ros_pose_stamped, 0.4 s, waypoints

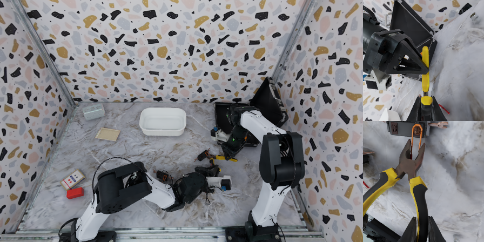R 303 -252 95, -15 12 -98, 67 -72 -19, 14. L 243 -190 104, 67 -72 -19, -53 -29 -80, 14. Camera -145 -12 855, 66 -4 -75, -3 -100 3
right_pose: {position: {x: 0.3034, y: -0.2521, z: 0.0953}, orientation: {x: -0.926, y: -0.366, z: 0.048, w: 0.085}}
right_gripper: {position: 0.0137}
left_pose: {position: {x: 0.2427, y: -0.1899, z: 0.1037}, orientation: {x: -0.489, y: 0.595, z: -0.637, w: 0.040}}
left_gripper: {position: 0.0138}

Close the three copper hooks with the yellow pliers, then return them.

right_pose: {position: {x: 0.2959, y: -0.2499, z: 0.0978}, orientation: {x: -0.939, y: -0.336, z: 0.044, w: 0.058}}
right_gripper: {position: 0.0000}
left_pose: {position: {x: 0.2429, y: -0.1959, z: 0.1048}, orientation: {x: -0.520, y: 0.591, z: -0.613, w: 0.063}}
left_gripper: {position: 0.0000}
